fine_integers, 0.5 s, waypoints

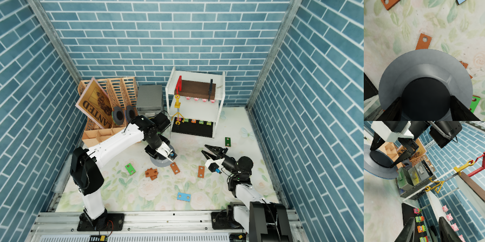R 261 -181 211, 58 81 7, 41 -36 84, 33. L 274 30 157, 1 -21 -98, -77 62 -15, 62. Camera -128 -60 894, 64 -1 -77, -1 -100 1
26126,-18065,21108,11933,17516,22726,3333,27416,2982,15722,12931,-27614,3039,6175

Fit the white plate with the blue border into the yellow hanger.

24969,-10407,16434,1692,20734,20599,3372,26482,3111,17484,11620,-27857,3742,5650
